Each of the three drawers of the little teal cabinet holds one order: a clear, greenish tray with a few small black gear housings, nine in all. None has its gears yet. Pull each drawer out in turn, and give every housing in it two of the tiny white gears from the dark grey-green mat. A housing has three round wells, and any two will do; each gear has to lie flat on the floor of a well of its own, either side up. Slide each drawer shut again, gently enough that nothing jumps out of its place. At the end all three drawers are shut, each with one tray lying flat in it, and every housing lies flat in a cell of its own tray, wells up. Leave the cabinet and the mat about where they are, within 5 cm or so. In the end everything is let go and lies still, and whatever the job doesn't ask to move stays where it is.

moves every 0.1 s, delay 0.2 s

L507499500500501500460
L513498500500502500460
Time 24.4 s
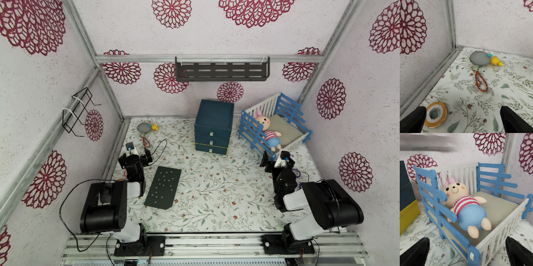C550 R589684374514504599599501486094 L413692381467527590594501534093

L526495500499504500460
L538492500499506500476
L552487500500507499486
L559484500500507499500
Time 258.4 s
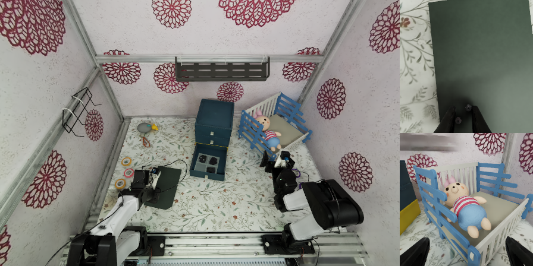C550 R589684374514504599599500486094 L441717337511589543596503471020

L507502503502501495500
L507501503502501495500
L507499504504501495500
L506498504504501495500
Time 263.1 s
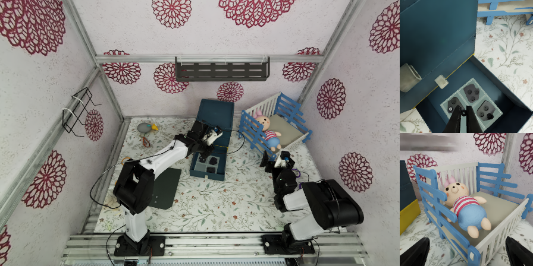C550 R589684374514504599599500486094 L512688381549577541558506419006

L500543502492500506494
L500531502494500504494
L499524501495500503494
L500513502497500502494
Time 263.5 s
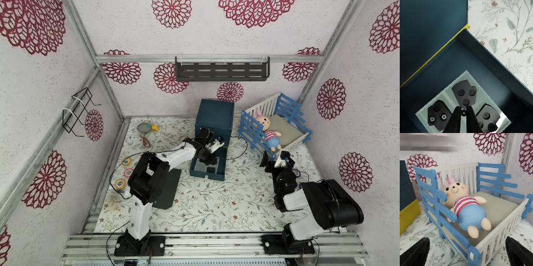C550 R589684374514504599599500486094 L513706380543585530557501418006

L501506502
L501502503
L501503502
L501503502
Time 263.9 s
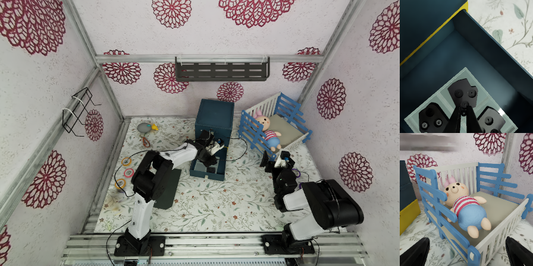C550 R589684374514504599599500486094 L513711379541587528557500418006

L502504502
L502504501
L502505501
L502505501
L502506501
L501508501498500501494
L501511500
L501511500
L501509501498501501494
L501507501
L501506501
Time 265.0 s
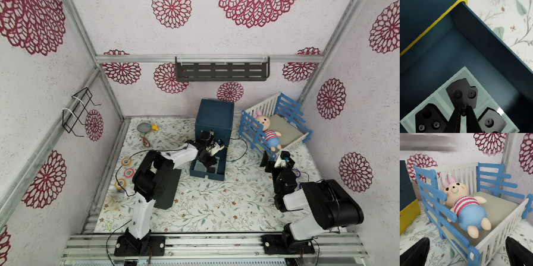C550 R589684374514504599599500486094 L513713379540588527557499418006

L502504501
L502502501
L502502502
L501503501
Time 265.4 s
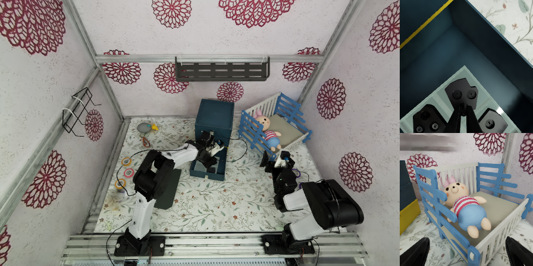C550 R589684374514504599599500486094 L513714379540588526557499418006

L500502500
L499502499
hold
hold
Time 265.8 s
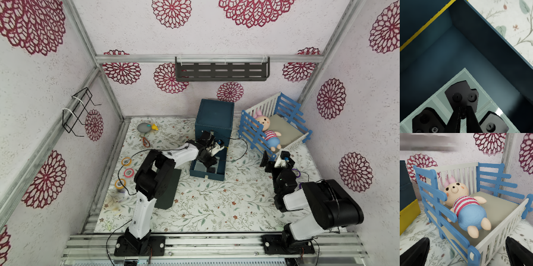C550 R589684374514504599599500486094 L514714379540588526557498418006

hold
hold
L500499500501500500514
L500499500501500500509
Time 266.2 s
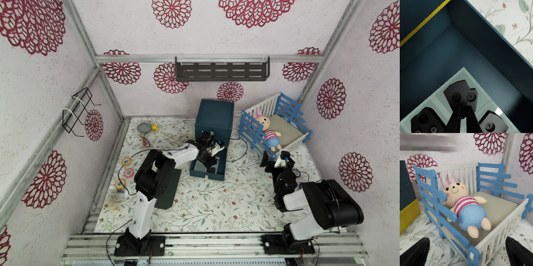C550 R589684374514504599599500486094 L514714379540588525556498417006

L500499500501499500506
hold
L500492501502499499500
L501485502503499498500
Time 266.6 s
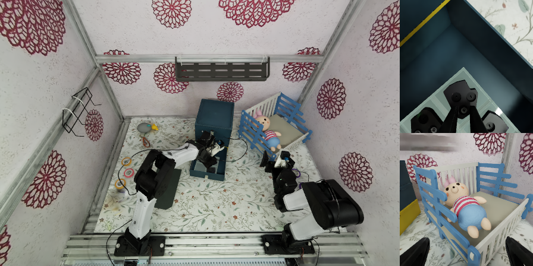C550 R589684374514504599599500486094 L514714379540588525556498417015

L501469503506499496500
L502452505509499494500
L496435503512499492500
L490426500513499491500
L472437490510498492507
L456453482506498494507
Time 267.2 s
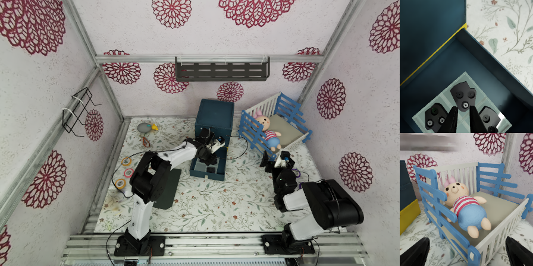C550 R589684374514504599599500486094 L514703380544584531556501417014

L438477471501497497500
L432490465498497498500
L433503454496498498500
L437510450496499498500
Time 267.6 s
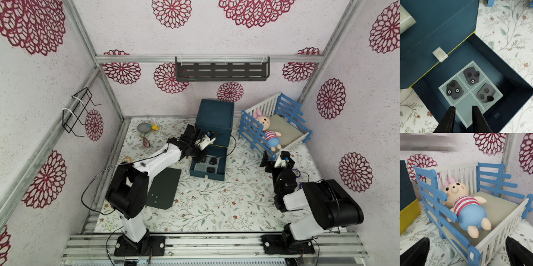C550 R589684374514504599599500486094 L500690375547579539560503420021

L442518444495499498500
L447522442495499498500
L453526440495499497500
L457528439496499497500
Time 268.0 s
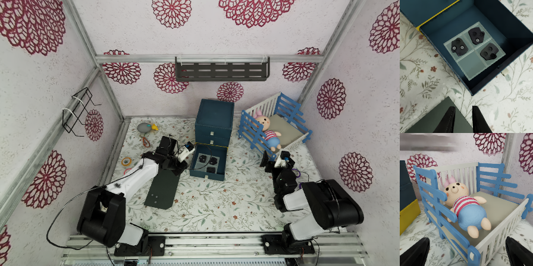C550 R589684374514504599599500486094 L477694359546581537565498424021

L463525444500499496500
L468522449503499496500
L474514462508498497500
L477508472511498498500
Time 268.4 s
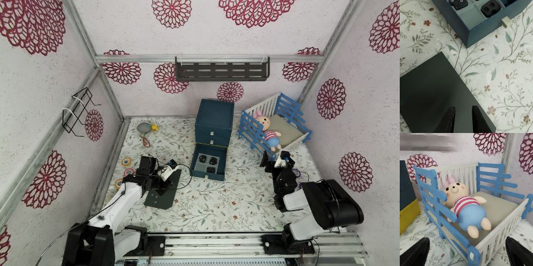C550 R589684374514504599599500486094 L461703341545581537569495428021

L477504483512498502500
L475503490512497505500
L476507492509497509500
L476511492506497511500
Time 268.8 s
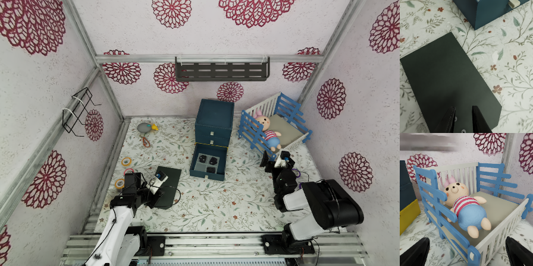C550 R589684374514504599599500486094 L451705334541576551574504433021

L484515491500499508500
L490518490495499505500
L497522488491500502500
L500525486487500500500
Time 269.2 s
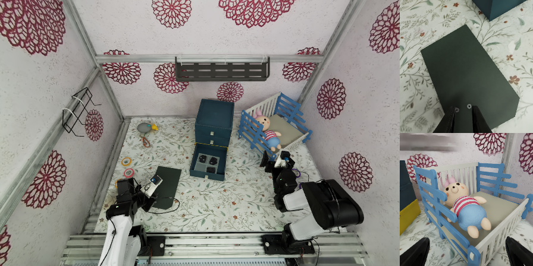C550 R589684374514504599599500486094 L444706333533575558576515437021

L500524486487500499500
L500519488489500499500
L500512491494500500500
L500508493497500500500
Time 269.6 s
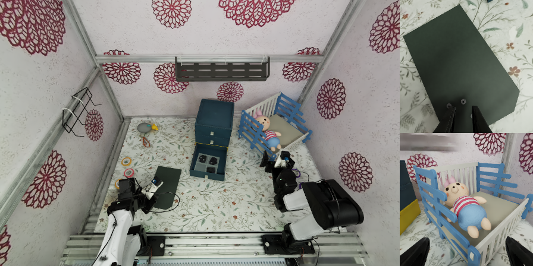C550 R589684374514504599599500486094 L444712330533581548576507435021

L499506494
L500507494497500500500
L500506494
L500507494497499500500
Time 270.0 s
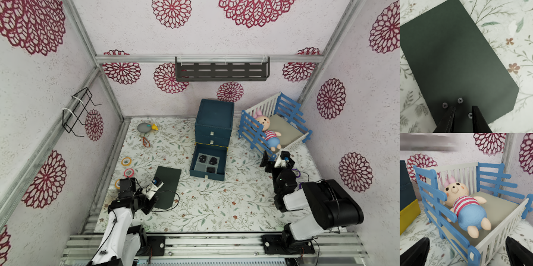C550 R589684374514504599599500486094 L444714329534582546576505435021

L500506494
L500506494497499500500
L500506494497499500500
L500507493497499500500
L500508493496499499500
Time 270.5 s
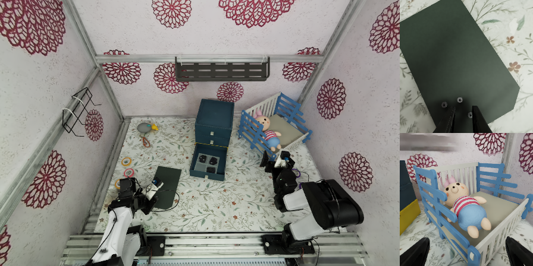C550 R589684374514504599599500486094 L444714329534583544576504435021

L500509492495499499500
L501510491494499499500
L501508492495500499500
L501506493497500500500
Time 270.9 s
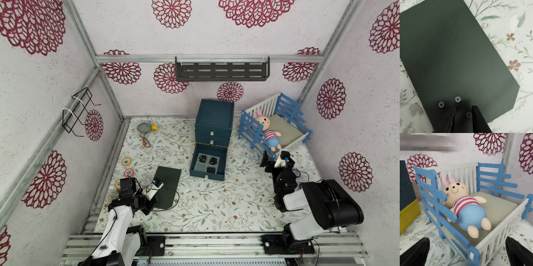C550 R589684374514504599599500486094 L444716328534584542576502435021

L500504494
L500503495
L500504495
L500504495
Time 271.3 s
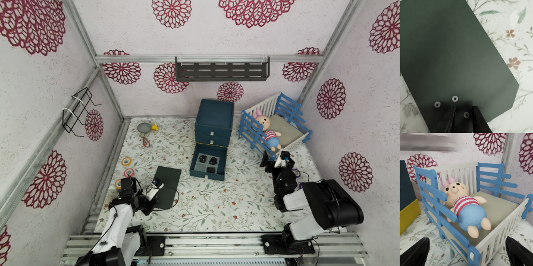C550 R589684374514504599599500486094 L444717327535585539576499435021

L500504495
L500503495
L500502497
hold
hold
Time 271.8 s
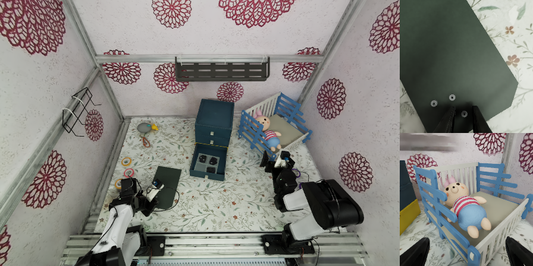C550 R589684374514504599599500486094 L444718326535586538576498435021

hold
L500499500500499500479
L500499500500499500479
L500499500500499499493
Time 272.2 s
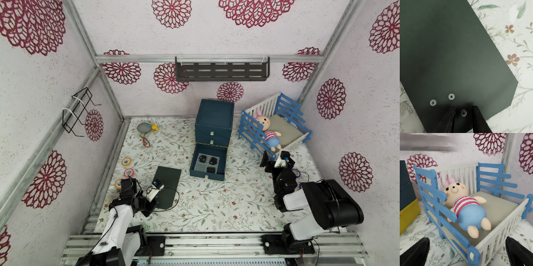C550 R589684374514504599599500486094 L444718326534586538576499435014

L500500500500500499494
L500496502503500500494
L500492505505500500494
L500483509511501501494
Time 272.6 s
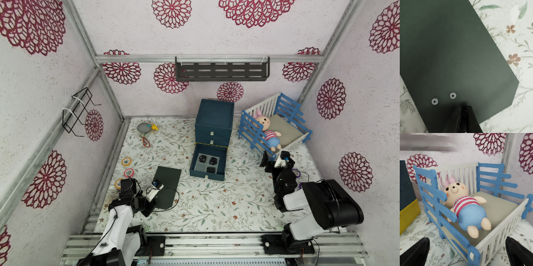C550 R589684374514504599599500486094 L444718326534586539576499435006

L499477513515501502494
L500474515516501502494
L502474515514501501494
L506466522511503499494
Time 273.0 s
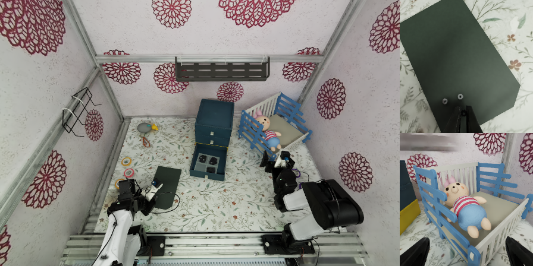C550 R589684374514504599599500486094 L443713329531581549576509436006

L509457531510504498494
L515438548512505498494
L520427558514506497494
L527419565516506497494
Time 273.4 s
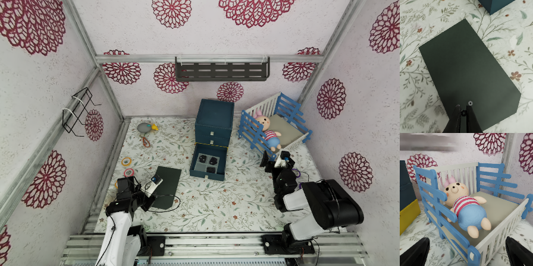C550 R589684374514504599599500486094 L444704334532577555574515435006

L530416568518505496494
L538418566518504495494
L542418564517504494494
L551422562516504493494
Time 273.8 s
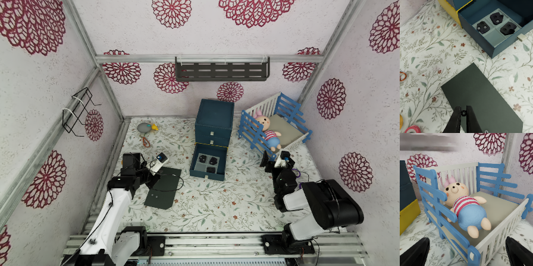C550 R589684374514504599599500486094 L455680354541569560567521429006

L556425560515504492494
L566439554512505491494
L573450549509505491494
L578476539503505492494
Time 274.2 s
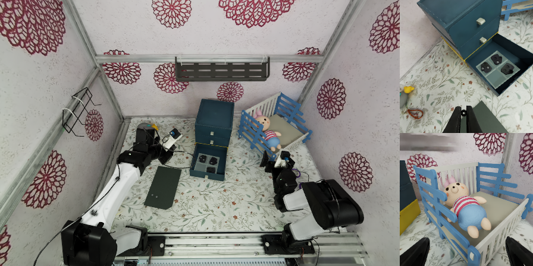C550 R589684374514504599599500486094 L471662370549561562562525426006

L580496531499504493494
L575524520493503496494
L571541514490502499494
L560557509487500502494
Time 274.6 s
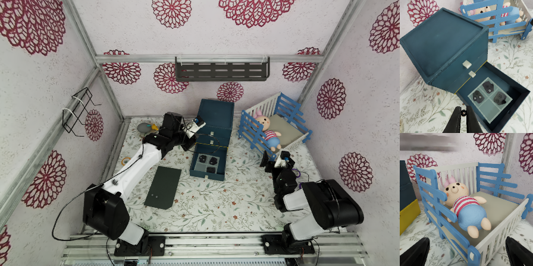C550 R589684374514504599599500486094 L497660380558560555556521420006

L552564506487498504494
L536567507487495505494
L525567510488493506494
L513557512491493505494
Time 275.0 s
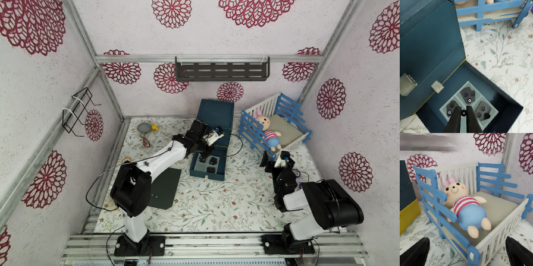C550 R589684374514504599599500486094 L515684379555574539551507415006

L507548513494494504494
L506532511497495502494
L507522510499497501494
L508510510
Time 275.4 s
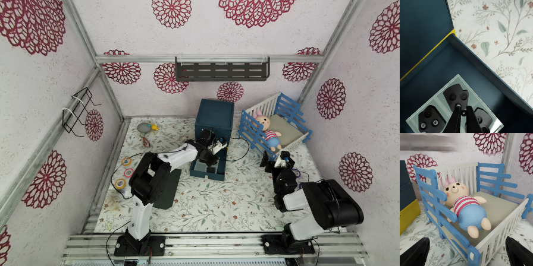C550 R589684374514504599599500486094 L517707378545584529555499417006

L509501510503499498494
L510496511504499497494
L510495511504499497494
L510496510504499498494
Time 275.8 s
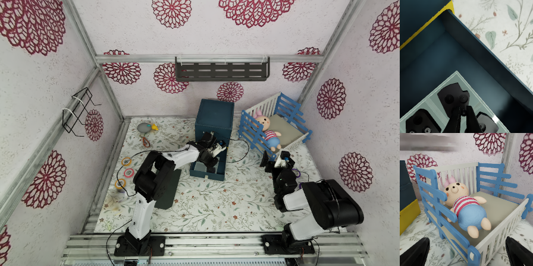C550 R589684374514504599599500486094 L516713377543586527556498417006

L510497509504499498494
L508498507503500498494
L507500505
L506501505
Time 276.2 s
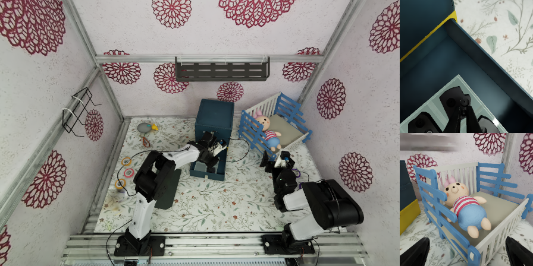C550 R589684374514504599599500486094 L517712379543586528557498418006

L506502504
L506504503501500500494
L505506503
L505506503
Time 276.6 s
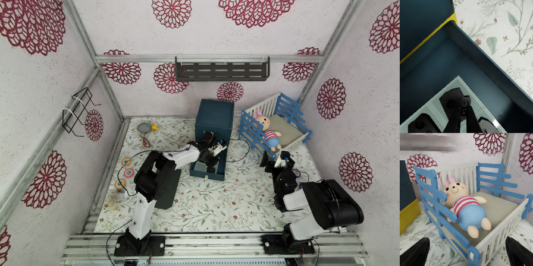C550 R589684374514504599599500486094 L517712379543585528557499418006

L505505503
L505503503
L505502503
L505502503
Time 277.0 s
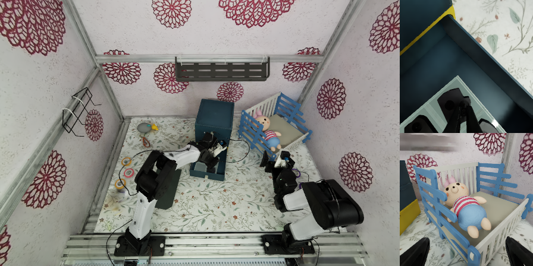C550 R589684374514504599599500486094 L517713379543586528557498418006

L504503502
L504503502
L503502502
L502501502
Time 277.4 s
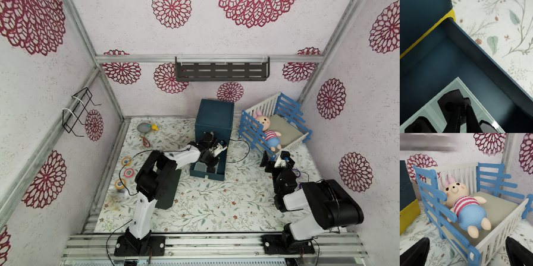C550 R589684374514504599599500486094 L518714379543586529557499418006

hold
hold
hold
hold
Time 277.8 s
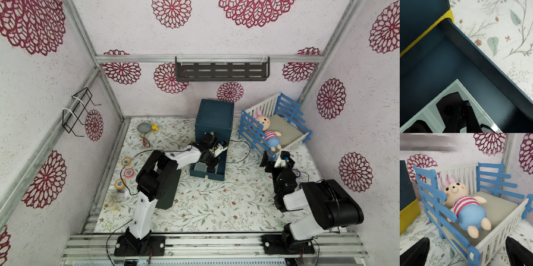C550 R589684374514504599599500486094 L518714379543585529557499418006

L500499500499500500514
L500499500499500500509
L500499500499500500506
hold
L499494499500500500500
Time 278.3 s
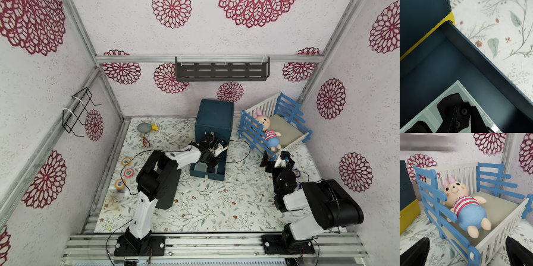C550 R589684374514504599599500486094 L519714380543585529557499418016

L499488500501500499500
L501474501504500497500
L502459503507500494500
L499441501510502493500
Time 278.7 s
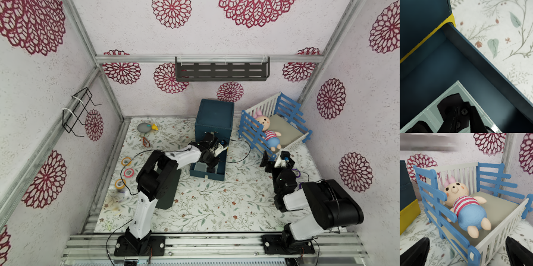C550 R589684374514504599599500486094 L519714380543585529557499418015

L496427498513503492500
L482430491512505494507
L468444483510506498507
L447468472505507504500
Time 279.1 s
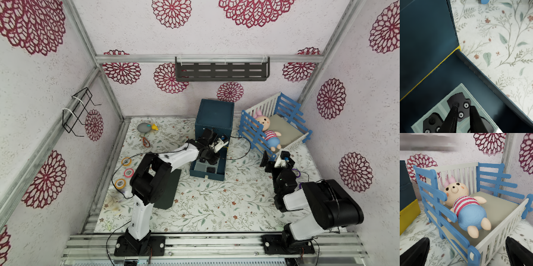C550 R589684374514504599599500486094 L519700381549580536556503417016

L432484465502507509500
L426498457500508512500
L427506451499509512500
L431517447496510513500
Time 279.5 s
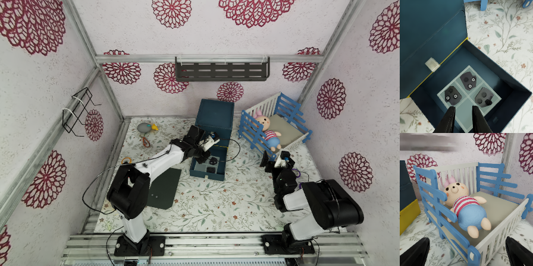C550 R589684374514504599599500486094 L504688374548578540554510416021

L435525445494510514500
L439532444492510514500
L441536442490510514500
L441534445491509514500
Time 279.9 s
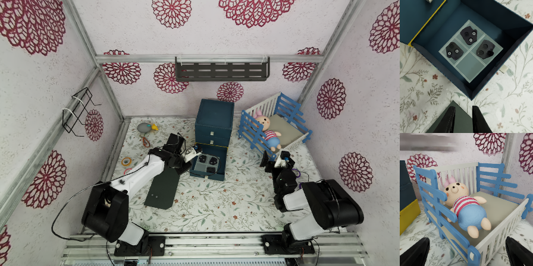C550 R589684374514504599599500486094 L481693360539586534548513413021

L441531447493509513500
L444522457497508513500
L445515466500508514500
L454511476500507514500
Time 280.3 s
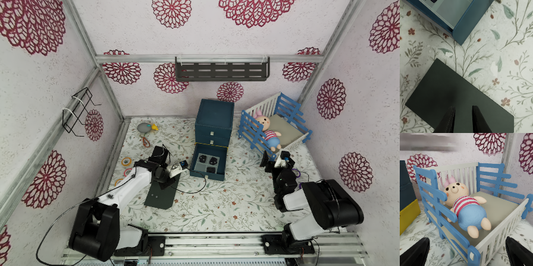C550 R589684374514504599599500486094 L462704345528593525543511411021

L461512480499507513500
L474515481495506510500
L483517481493505507500
L491520481490505505500
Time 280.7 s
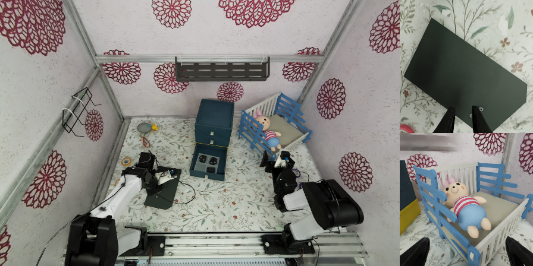C550 R589684374514504599599500486094 L448706340518595525540517410021

L494525479486504504500
L495524480486502503500
L496520480488502502500
L497513484492501501500
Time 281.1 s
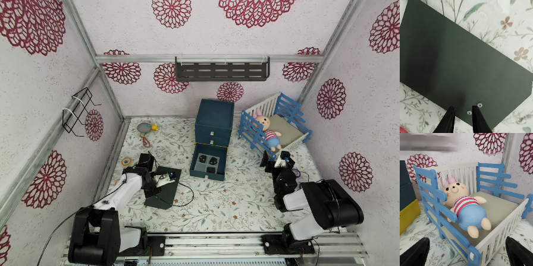C550 R589684374514504599599500486094 L446712337514598517536511407021

L497509486494501501500
L497507486495501501500
L497506486495501501500
L497506487496501501500
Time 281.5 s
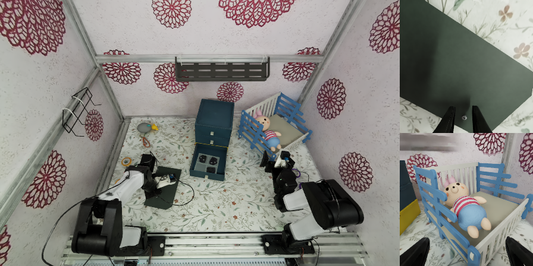C550 R589684374514504599599500486094 L445715336513598511536506407021

L497507487495501500500
L497507487495501500500
L497507487495501500500
L498506487496501500500
